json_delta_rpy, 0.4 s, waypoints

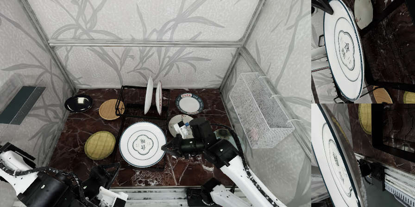R 147 -90 264, 15 84 -52, -10 -51 -85, 5. L 50 93 301, 65 -55 -52, -39 35 -85, 34. Camera -114 -41 887, 63 -2 -78, -1 -100 1

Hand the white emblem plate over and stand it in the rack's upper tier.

{"right": {"position": {"x": -0.6, "y": -0.4, "z": 0.5}, "rotation": {"roll": 0.1, "pitch": -0.1, "yaw": 0.0}, "grip": 0.00}, "left": {"position": {"x": 48.1, "y": -34.0, "z": -34.2}, "rotation": {"roll": 1.7, "pitch": -4.0, "yaw": -0.3}, "grip": 0.37}}
